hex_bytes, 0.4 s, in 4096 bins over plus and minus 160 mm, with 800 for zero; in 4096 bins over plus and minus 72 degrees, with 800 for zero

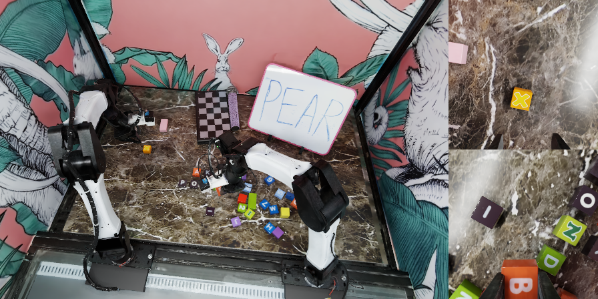R 6 847 376, -36 93 -11, -41 -5 91, 28. L -311 811 571, 34 94 5, 17 -1 -99, 40. Camera 920, 2 84 54, 100 -2 0

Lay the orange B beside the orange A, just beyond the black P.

B00C9695E74D8149FDFFF80080080080080080090E
